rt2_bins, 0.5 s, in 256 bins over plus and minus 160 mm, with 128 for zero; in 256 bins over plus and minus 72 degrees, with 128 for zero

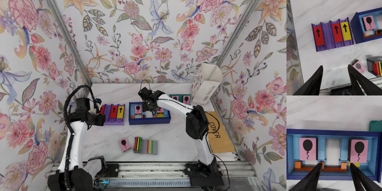R 377 4 117, 37 2 -93, 8 -100 1, 72. L 252 326 191, 48 -8 -87, -17 -98 0, 62. Camera -135 57 881, 64 0 -77, -1 -100 0

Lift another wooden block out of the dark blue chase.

0 115 187 124 128 122 129 58 128 128 128 128 128 128 85
